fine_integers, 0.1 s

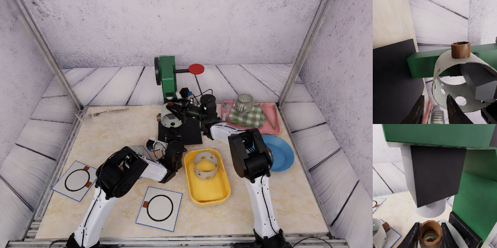R 543 19 220, 43 90 -1, 90 -43 1, 27. L 489 23 99, 99 11 -6, 7 -13 99, 28. Camera -133 -49 875, 65 0 -76, -2 -100 -2
54322,1917,21967,-15285,-9808,-15307,2654,48924,2328,9925,13083,12672,13559,2798

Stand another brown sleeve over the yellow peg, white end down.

54336,1928,21510,-15424,-9818,-15212,1128,48935,2346,9924,13082,12675,13562,2768
